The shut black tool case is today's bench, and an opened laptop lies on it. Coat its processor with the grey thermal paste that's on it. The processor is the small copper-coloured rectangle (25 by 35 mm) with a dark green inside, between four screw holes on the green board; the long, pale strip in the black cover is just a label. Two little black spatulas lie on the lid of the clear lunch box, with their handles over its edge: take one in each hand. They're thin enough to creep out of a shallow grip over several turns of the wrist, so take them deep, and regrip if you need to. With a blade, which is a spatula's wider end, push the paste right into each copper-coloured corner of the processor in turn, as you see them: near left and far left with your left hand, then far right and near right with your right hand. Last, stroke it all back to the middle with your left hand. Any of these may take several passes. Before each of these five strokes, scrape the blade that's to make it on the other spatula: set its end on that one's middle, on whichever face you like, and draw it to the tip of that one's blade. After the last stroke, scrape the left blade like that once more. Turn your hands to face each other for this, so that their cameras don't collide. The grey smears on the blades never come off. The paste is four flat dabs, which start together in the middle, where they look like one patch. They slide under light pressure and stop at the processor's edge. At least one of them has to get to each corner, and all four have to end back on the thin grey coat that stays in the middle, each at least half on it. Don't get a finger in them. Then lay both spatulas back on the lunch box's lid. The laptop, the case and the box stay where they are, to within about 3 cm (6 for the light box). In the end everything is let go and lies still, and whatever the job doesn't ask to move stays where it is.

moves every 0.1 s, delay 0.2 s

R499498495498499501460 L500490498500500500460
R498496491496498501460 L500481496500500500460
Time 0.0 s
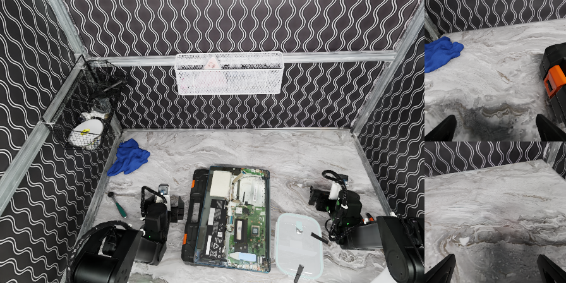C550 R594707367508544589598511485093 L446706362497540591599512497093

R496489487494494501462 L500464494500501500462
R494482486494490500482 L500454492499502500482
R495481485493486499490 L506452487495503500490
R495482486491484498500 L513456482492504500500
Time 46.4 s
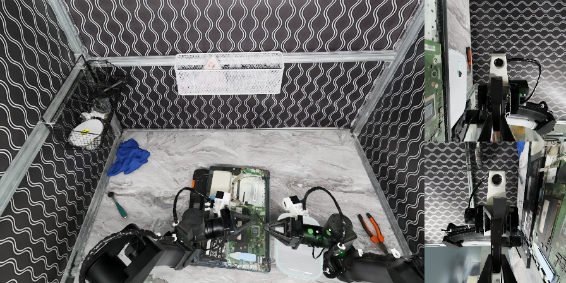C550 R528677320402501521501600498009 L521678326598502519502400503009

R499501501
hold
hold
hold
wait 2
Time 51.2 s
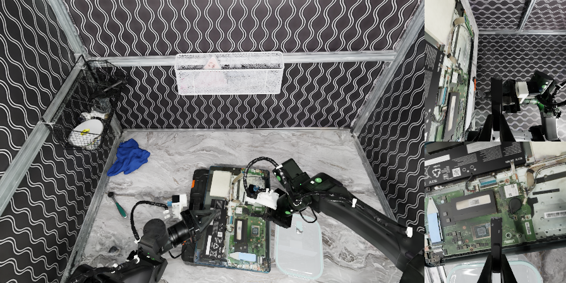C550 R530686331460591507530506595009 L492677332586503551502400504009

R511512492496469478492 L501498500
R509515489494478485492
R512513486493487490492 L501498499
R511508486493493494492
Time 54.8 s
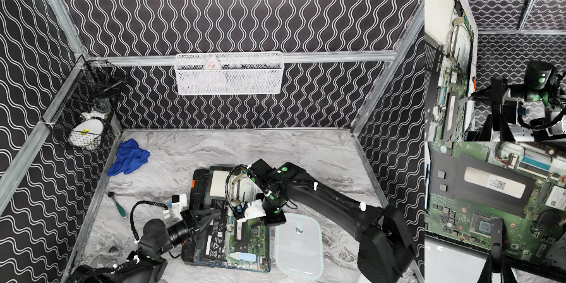C550 R530695330486599493485504599009 L492677332586503551501400503009

R518498501502500496492
R520499501502501495492
R522499501502501495492
R523499501502501494492
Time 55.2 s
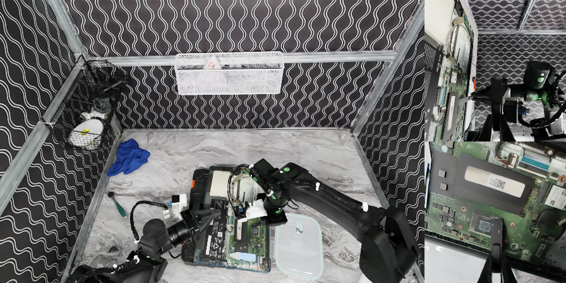C550 R531695330484598494484504599009 L492677332586503551501400503009

R522500501502500494492
R519500501502500494492
R519500501502500494492
R519499502502500495492
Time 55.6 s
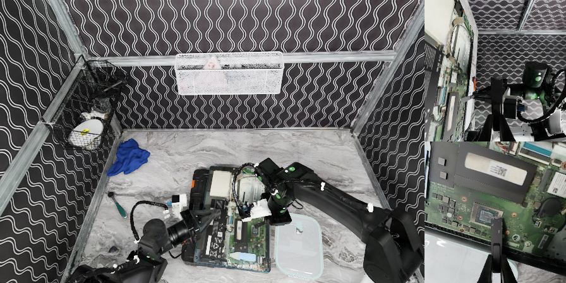C550 R534694330484599494485504599009 L492677332586503551501400503009

R519499502502500495492
R519499502502500495492
R516500502502500495492
R515500501502500495492
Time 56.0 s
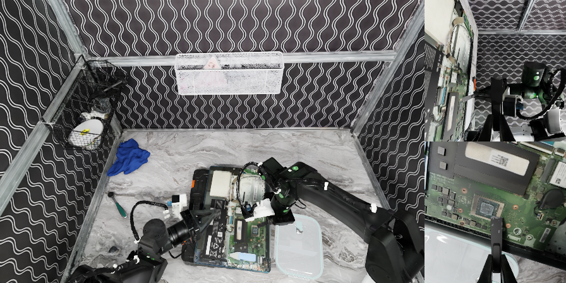C550 R536694330484599494485504599009 L492677332586503551501400503009

R513500501502500495492
R512500500502500495492
R500500500500500500492
hold
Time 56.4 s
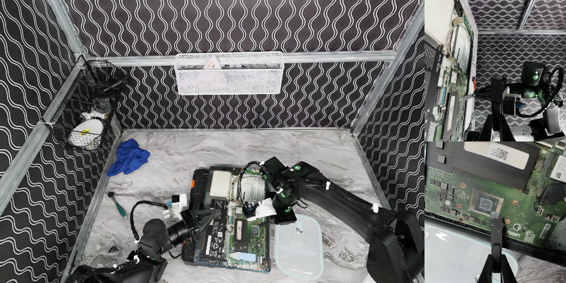C550 R537694331484599494484504599009 L492677332586503551501400503009

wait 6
R501498500
R501495501
R500490501
R500484500
R494481503502507510492
R488481505503515520492
R488481500500526529492
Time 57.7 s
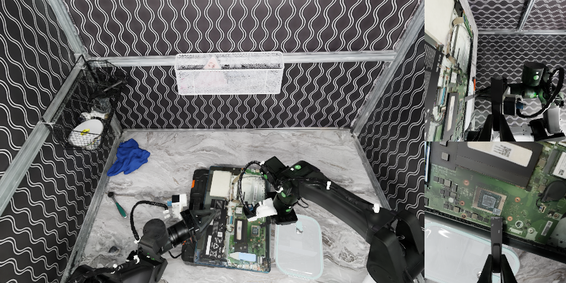C550 R538693330485599493485505599009 L492677332586503551501400503009

R488478496498535536492
R486476494493538540492
R484474495490539542492
R481472497487537543492
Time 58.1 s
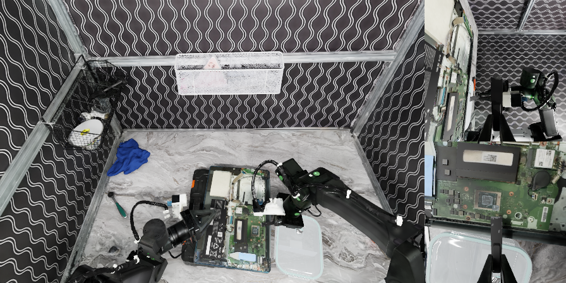C550 R540692327466594497509506599009 L492677332586503551501400503009

R480471497484535543492
R479466499482532544492
R479463500481529546492
R481459501480525546492
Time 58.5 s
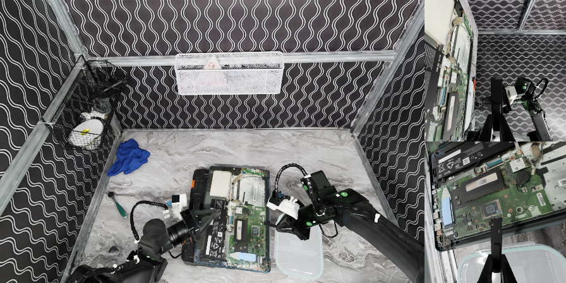C550 R540690323437578505543529586009 L492677332586503551501400503009

R483456501479522546492
R486454502479517544492
R489454501480514542492
R490457501482510537492
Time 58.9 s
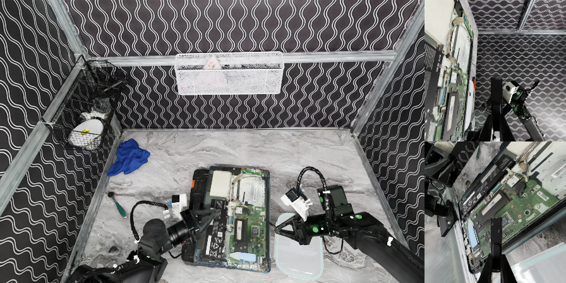C550 R538686321416552514549564559009 L492677332586503551501400503009

R490460500485507532492
R490461501490504527492
R490463501493502524492
R490465500496501522492 L512501496500505500491
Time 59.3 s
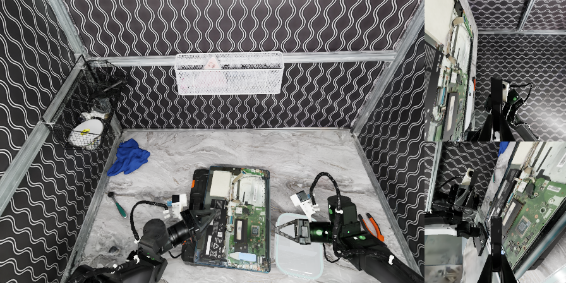C550 R536682320406528519533589531009 L492677332586503551501400503009

R490467499497500521492 L525502492500510500491
R490472497496499519492 L544503487500516500491
R491473496496498518492 L557505482499521500491
R493476498495499516492 L558504483500522499491
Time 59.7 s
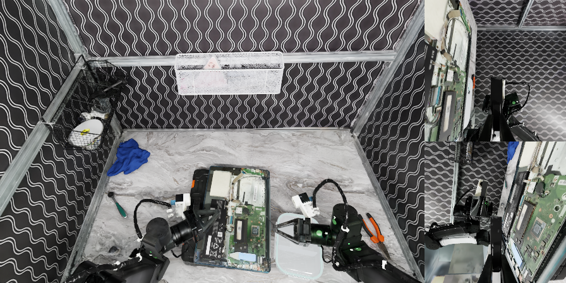C550 R534679320404514522518597516009 L496677331589503546501400503009

R494480499494500514492 L554503485501521499491
R491486498494499510492 L541502490501515499491
R488490497495499507492 L533501492500511499491
R490489499499499505492 L518502494500506500491
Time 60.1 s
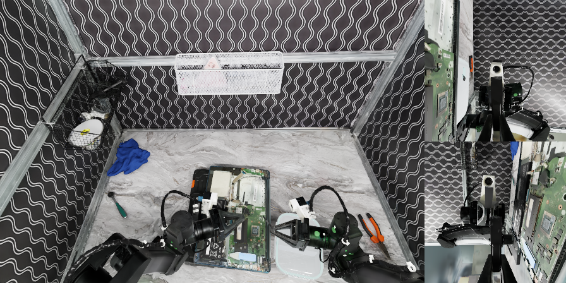C550 R532680319402506521506600500009 L515678327597503526502400503009

R494488501502500504492 L509504496499504500491
R498487503505501503492 L502506497
R498487502506500503492 L501507497
R498487501507500503492 L501507497
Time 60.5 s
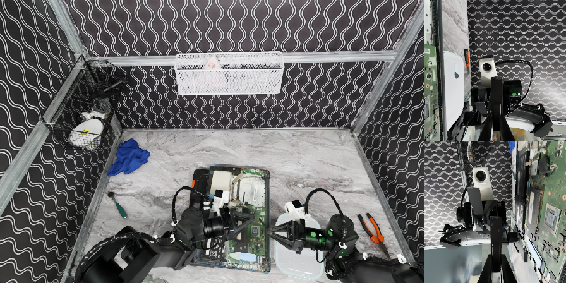C550 R530680318402506519504600492009 L521676326598501520501400502009

R498487501507500503492 L501506497
R498489501506500502492 L501506497
R499491501505500502492 L500503498
R499494501503500501492 L500502498
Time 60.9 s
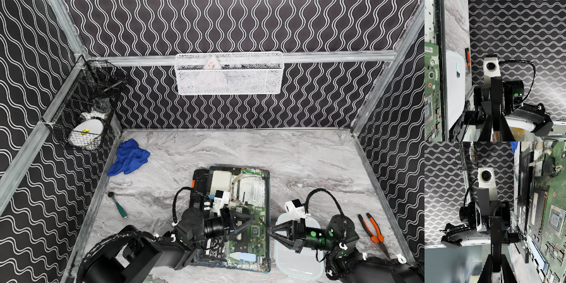C550 R530679318402504520503600494009 L521677326598502519501400503009

R500495501
R500498501
R500498501
R500498501
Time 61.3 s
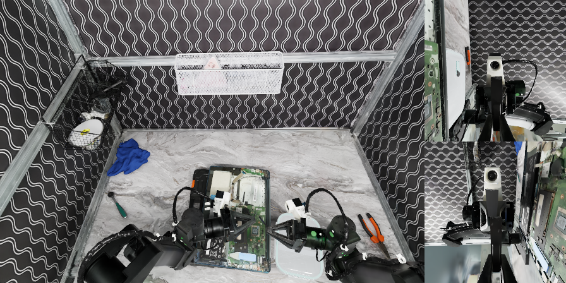C550 R530678318402502520502600497009 L521678326598502518501400503009

R500498501
R500498501
hold
hold
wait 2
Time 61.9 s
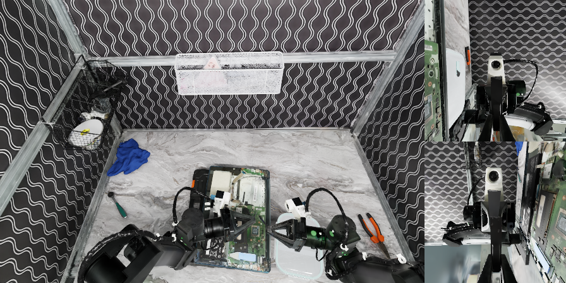C550 R530677318402502520501600497009 L521678326598502518501400503009

hold
hold
hold
hold
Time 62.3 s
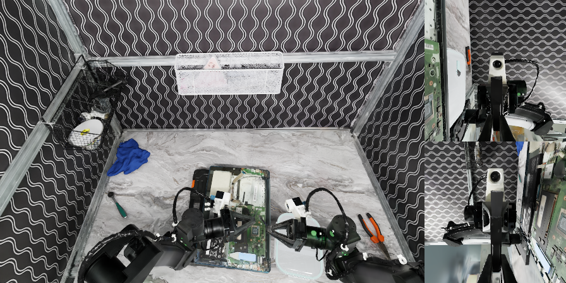C550 R530677318402502520501600497009 L521678325598502518501400503009

hold
hold
hold
R498500502
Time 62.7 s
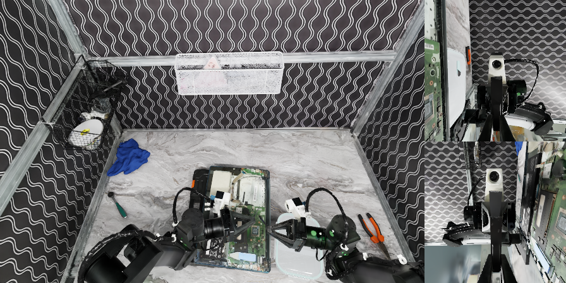C550 R530677318402502520502600497009 L521678325598502518502400503009

R495500504
R495500505
R494502504
R495503504
R496503503
R498503503
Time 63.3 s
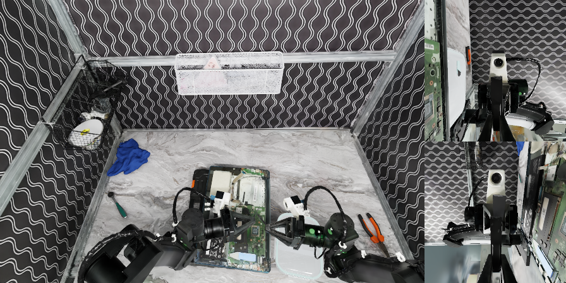C550 R528676319402502519501600497009 L521678325598502518502400503009

R499502501
R499502501
R499502501
R499502501
R499502500
hold
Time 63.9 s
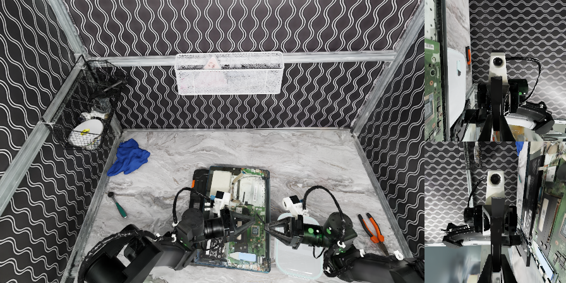C550 R528677320402502520502600497009 L521678325598502518502400503009

hold
hold
hold
R499500500
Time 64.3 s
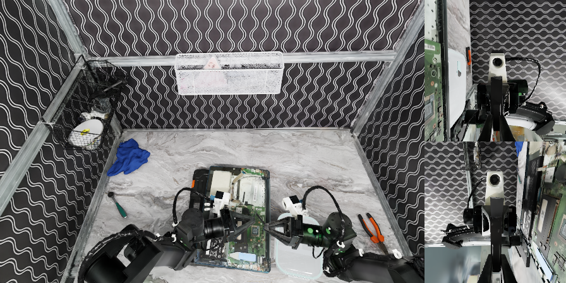C550 R528677320402502520502600497009 L521678326598502519502400503009

R498500501
R500501504
R502500506
R504500508
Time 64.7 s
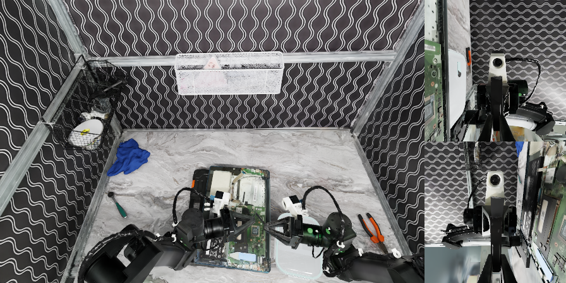C550 R528677320402502520502600497009 L521678326598502519502400503009

R505499510 L501499498
R506499511 L501499498
R506498511 L501499498
R506498511 L501499497
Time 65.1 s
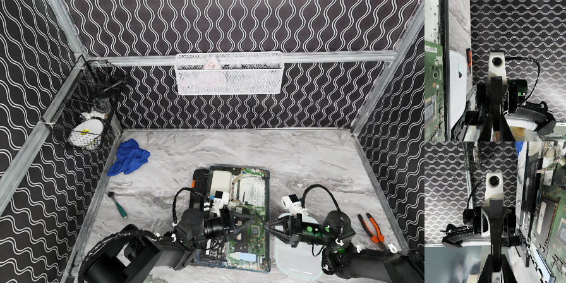C550 R528678322402502519502600497009 L521678326598502520502400503009

R506497511 L501499497
R506497511 L501499498
R506497511 L501499498
R506497511 L501499498
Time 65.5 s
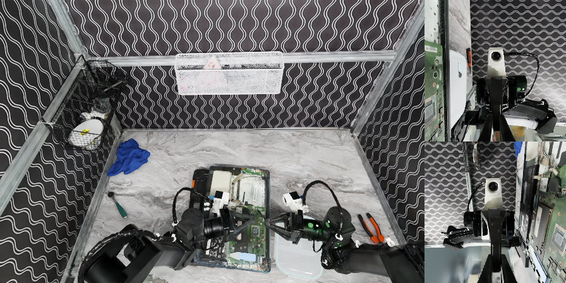C550 R529678324402502519502600496009 L521678326598502520502400503009

R507497511 L501499498
R507497512 L501499498
R508496512 L501499499
R510503507498500499492 L486498507501493500491
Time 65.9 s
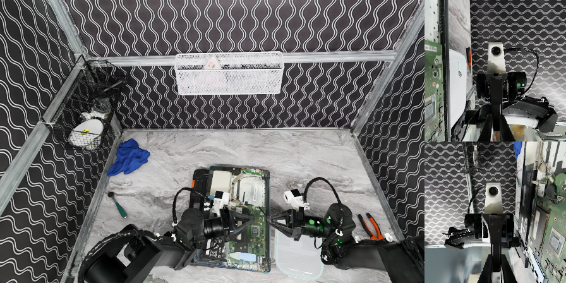C550 R531678327402502519502600496009 L521678325598502518502400503009

R513510501495499497492 L472498515501487500491
R510514497493499493492 L452497518501480500491
R507515495492499490492 L438493524502474499491
R503510493495499488492 L436491524503473499491
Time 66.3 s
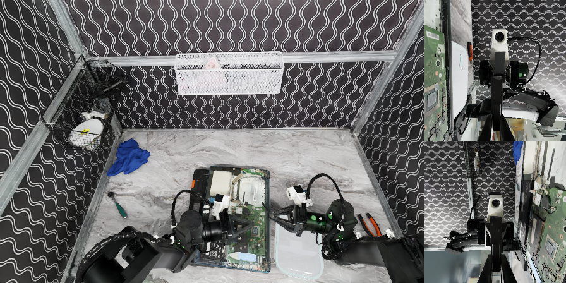C550 R534679330402504522503600495009 L518679323598503517503400505009

R503510493496500487492 L440493524502474500491
R503515493495501484492 L452496521501479500491
R504518492495502482492 L460501518499482501491
R503518490496502478492 L475505513498487501491
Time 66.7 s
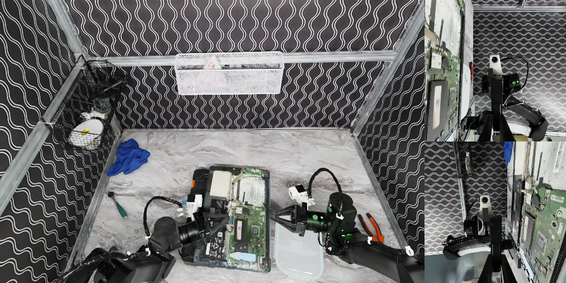C550 R534679330403514522513599495009 L500676328593501538500400502009

R504519488496502475492 L484506510498490501491
R506520487497502469492 L490505508498493501491
R509522486497502464492 L491504508499493501491
R511522484498500456492 L491504508499493501491
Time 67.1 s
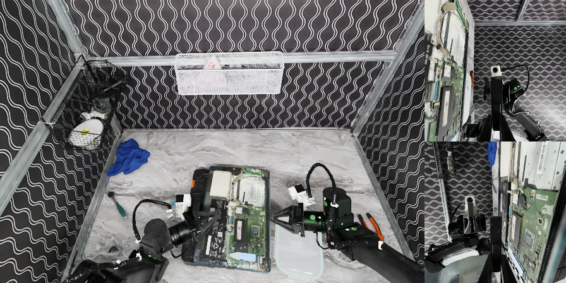C550 R534681329408532524532595496009 L494676330589501545500400502009

R513522482498500450492 L491503508499493501491
R515521481498498446492 L492503507499494501491
R518523480497497443492 L495501505500495501491
R519526481494496440492 L497500503
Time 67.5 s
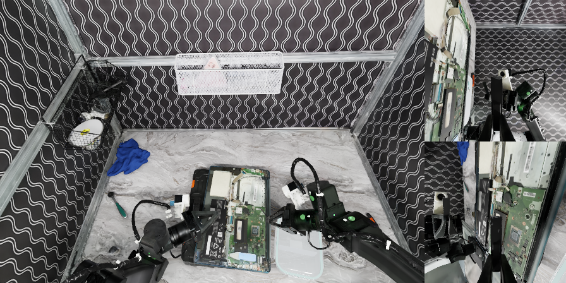C550 R531682327426562525565576502009 L493676331588502547500400503009

R520525481493495439492
R518521486492495445492
R517517489492495452492
R518517491493498465492
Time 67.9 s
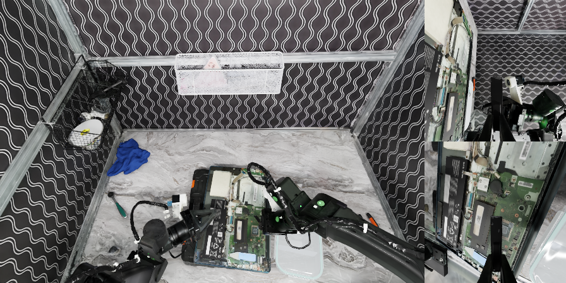C550 R526686323464591519593535511009 L492677332586502551501400503009

R516518491493500476492
R519512490494502485492
R517505493495503490492
R515500494497503493492
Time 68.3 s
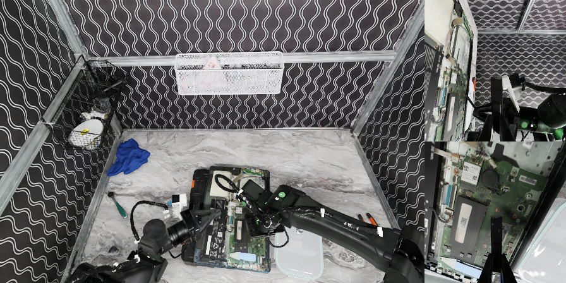C550 R525692322492599514598506517009 L492677332586502551501400503009

R513499494497503495492
R513500494497503495492
R513500493496503495492
R512500494497502495492
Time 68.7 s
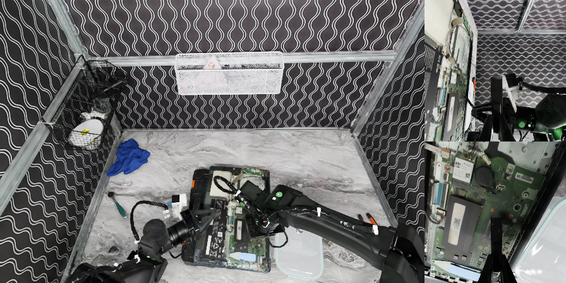C550 R526692322495599514599503516009 L492677332586502551501400503009

R509499495498502497492
R505499498
R503499499
hold
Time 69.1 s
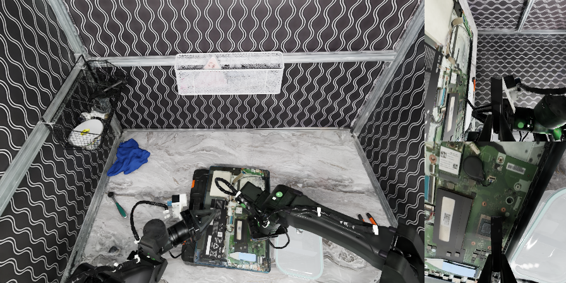C550 R528692321499599511599500515009 L492677332586502551501400503009

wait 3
R499500501
R498503501
R498506501
R498509501
R499511500
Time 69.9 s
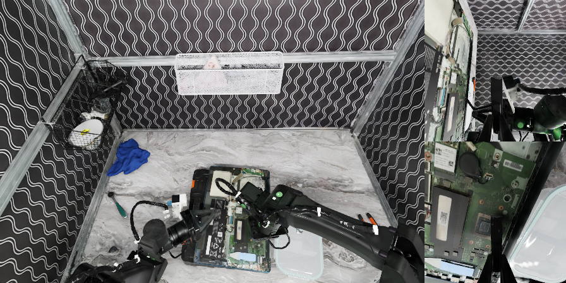C550 R528692320499599511599499514009 L492677332586502551501400503009

R500512499
R500510500
R500508501
R500508500
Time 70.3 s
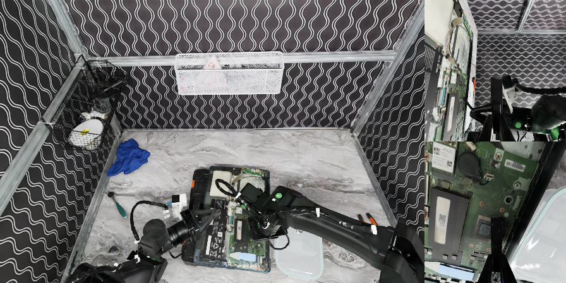C550 R528694321499599511599500514009 L492677332586502551501400503009

R500510498
R501510496
R502510494
R502509491
